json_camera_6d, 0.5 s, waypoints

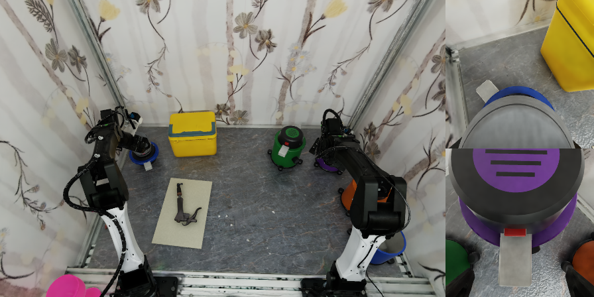R 436 35 969, 39 20 90, 74 52 -43, 98. L -367 -23 1050, 23 11 97, 93 25 -25, 88. Camera 920, -1 -63 -77
{"right": {"position": [0.436, 0.035, 0.969], "rotation": [0.551, -0.833, -0.054, 0.740, 0.517, -0.431], "gripper": 0.098}, "left": {"position": [-0.367, -0.023, 1.050], "rotation": [0.272, -0.962, 0.042, 0.935, 0.253, -0.249], "gripper": 0.088}}

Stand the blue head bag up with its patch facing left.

{"right": {"position": [0.422, 0.030, 0.917], "rotation": [0.502, -0.848, -0.169, 0.750, 0.524, -0.403], "gripper": 0.099}, "left": {"position": [-0.319, -0.027, 0.965], "rotation": [0.196, -0.930, 0.310, 0.980, 0.177, -0.090], "gripper": 0.070}}
